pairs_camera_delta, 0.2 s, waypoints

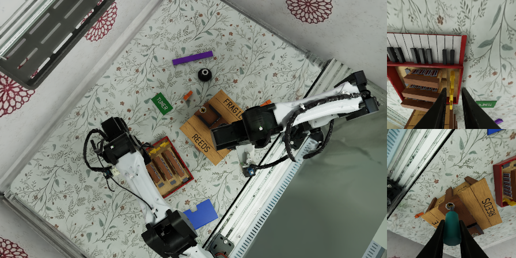R 138 35 821, -2 19 98, -99 15 -5, 24. L -185 94 897, 0 19 98, -58 -80 15, 27. Camera 985, 0 -19 -98

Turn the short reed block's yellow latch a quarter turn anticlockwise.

R: position x=+3 y=-1 z=-3 rotation rx=-0.2 ry=+7.3 rz=+32.6 grip=-11 | L: rotation rx=-0.1 ry=+0.0 rz=-0.1 grip=+1
